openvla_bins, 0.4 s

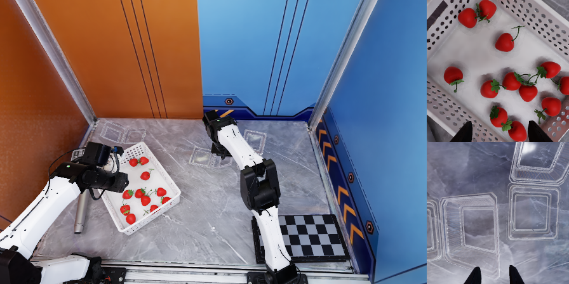R 65 48 999, 25 37 89, 96 6 -29, 27. L -340 145 862, 10 25 96, 98 16 -14, 53. Camera 920, -1 -64 -77

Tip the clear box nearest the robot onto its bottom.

136 131 154 128 124 124 70 143 133 129 101 112 99 140
